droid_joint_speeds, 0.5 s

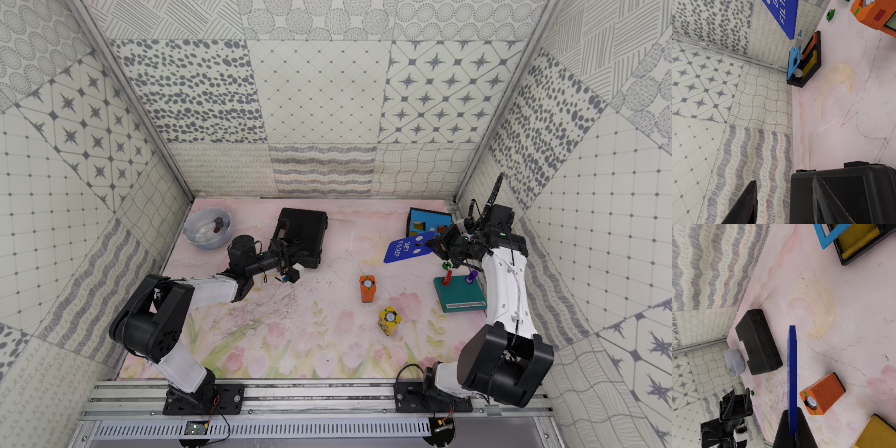R joints -21 81 76 -57 -42 33, 340 -312 235, 55 51 -66, -45 -49 -75, 3. L joints -20 98 41 44 41 82, 373 55 164, 47 -87 -15, -33 -2 -94, 40. Camera -106 -40 878, 63 -1 -78, -1 -100 1

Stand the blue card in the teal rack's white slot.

[0.04, -0.05, 0.25, -0.34, 0.70, 0.26, 1.00, 0.29, -0.32, 0.05, -0.94, -0.09, 0.16, 0.54]
